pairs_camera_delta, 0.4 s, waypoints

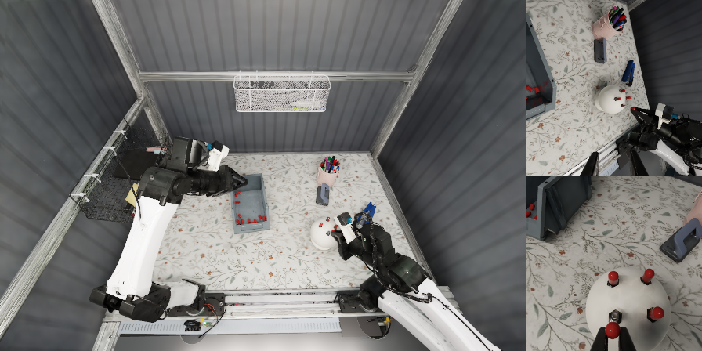R 257 209 767, -41 -17 90, 85 -43 31, 9. L -66 23 632, 72 8 69, 68 -28 -68, 26. Camera 887, -1 -64 -77

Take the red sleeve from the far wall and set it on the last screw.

R: position x=-4 y=-6 z=+10 rotation rx=-0.1 ry=-0.9 rz=-0.5 grip=-5 | L: grip=-1
